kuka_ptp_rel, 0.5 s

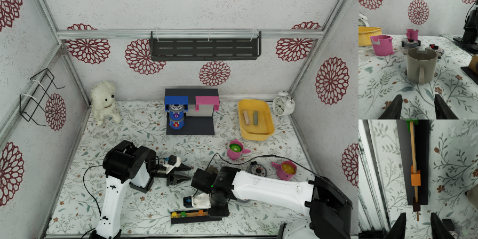R joints 60 90 60 -62 -2 -30, 127 -70 78, 0 2 -100, 100 0 0, 36. L joints -22 135 41 77 71 12, 286 19 37, -7 -99 -9, -100 7 4, 41. Camera -124 62 897, 64 -1 -77, -2 -100 0

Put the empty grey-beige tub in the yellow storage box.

R: PTP_REL {A1 -19.32, A2 -12.37, A3 -7.85, A4 18.87, A5 -2.51, A6 16.48}
R: GRIP(95.4)
L: PTP_REL {A1 1.78, A2 -12.88, A3 -9.02, A4 -1.46, A5 0.68, A6 0.45}
L: GRIP(41.6)
